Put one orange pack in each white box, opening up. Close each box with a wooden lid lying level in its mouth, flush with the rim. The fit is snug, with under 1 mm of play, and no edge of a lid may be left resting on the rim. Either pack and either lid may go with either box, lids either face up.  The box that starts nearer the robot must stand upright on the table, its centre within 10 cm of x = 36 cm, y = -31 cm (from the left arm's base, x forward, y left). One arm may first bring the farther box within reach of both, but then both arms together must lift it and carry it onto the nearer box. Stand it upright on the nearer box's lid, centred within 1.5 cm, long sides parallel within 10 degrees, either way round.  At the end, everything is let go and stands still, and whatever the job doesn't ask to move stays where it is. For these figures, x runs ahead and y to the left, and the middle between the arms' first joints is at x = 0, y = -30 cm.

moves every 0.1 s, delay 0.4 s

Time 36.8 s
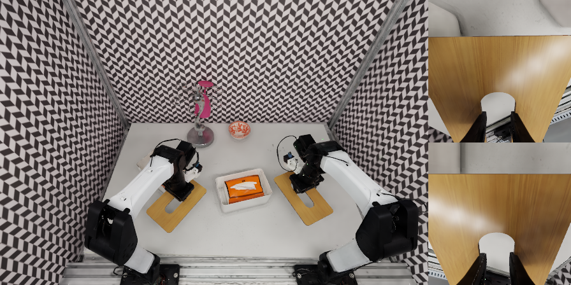C551 R576691342500600501589500546028 L464691337499600497581499442027

R467492510503466497509 L483494531500460497509
R466492511504466497509 L483494530500460497509
R466492511504466497509 L483494530500461497509
R466492511504466497509 L483495529500460497509
R466492512504466497509 L482495528499460497509
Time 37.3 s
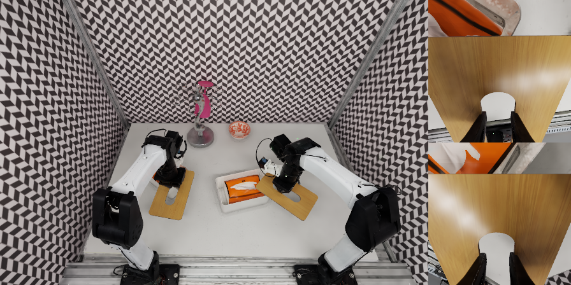C551 R560692344501600500562499579028 L457692348503600496599497486027

R466492511503466497509 L482495528499460497509
R466493510503466497509 L481495528499460497509
R467493509503467497509 L481495527499459497509
R468495508502470497509 L480497527499462497509
R468496508502473497509 L480499528499465497509
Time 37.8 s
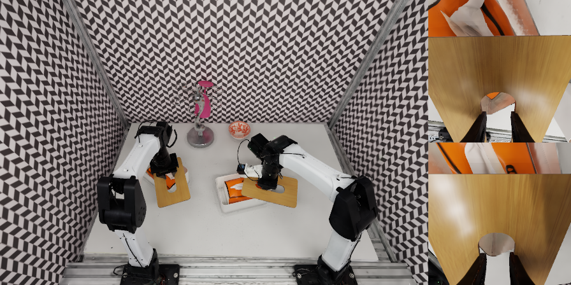C551 R545693349502600503523496597028 L450692360505600498594496534027

R469501508502480497509 L479504528499475498509
R471505507501487497509 L479508528499484498509
R483502504501493498509 L485505518499491499509
R494497502501497498509 L491501508499495499509
R502492500501499499509 L496495501500497499509
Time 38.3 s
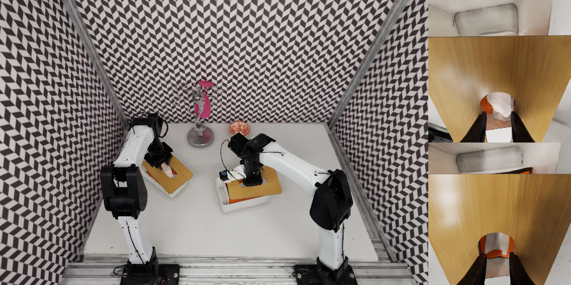C551 R529694353501600506485494599028 L443693373507600501570494571027

R502490501502500499509 L498493501500498499509
R502490501502500499509 L497493501500499499509
R502490501502500499509 L497493501501499500509
R502491500501500499509 L497496499500499500509
R502494499501500500509 L498499498499499500509
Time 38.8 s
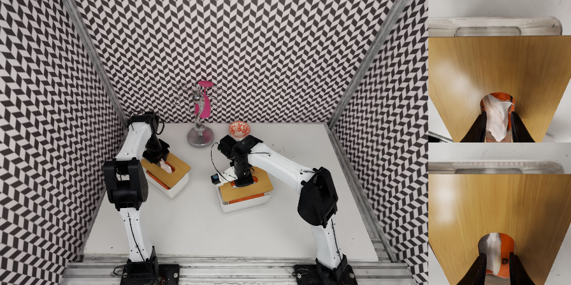C551 R522698354502600506477495597028 L439697379508600501563495578027

R501496499500500500509 L498499498499499500509
R501498499500500500509 L499499499500500500509
R500498499500500500509 L500499501500500500509
R500497500501500501509 L500499501501500500509
R499498500501500501509 L500499501501500500509
